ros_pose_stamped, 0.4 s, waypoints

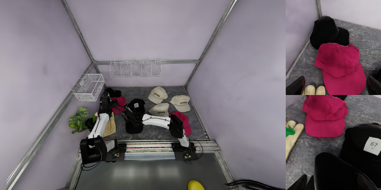R 264 189 132, 62 40 -68, 57 -82 4, 80. L 373 370 189, 80 22 -56, 29 -96 4, 91. Camera -104 60 872, 63 -1 -77, -2 -100 0
right_pose: {position: {x: 0.2643, y: 0.1888, z: 0.1320}, orientation: {x: -0.872, y: -0.278, z: -0.390, w: 0.102}}
right_gripper: {position: 0.0804}
left_pose: {position: {x: 0.3729, y: 0.3703, z: 0.1893}, orientation: {x: -0.872, y: -0.139, z: -0.466, w: 0.054}}
left_gripper: {position: 0.0912}

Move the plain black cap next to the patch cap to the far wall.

right_pose: {position: {x: 0.2528, y: 0.2065, z: 0.1197}, orientation: {x: -0.867, y: -0.297, z: -0.381, w: 0.123}}
right_gripper: {position: 0.0812}
left_pose: {position: {x: 0.3728, y: 0.3703, z: 0.1893}, orientation: {x: -0.872, y: -0.138, z: -0.466, w: 0.055}}
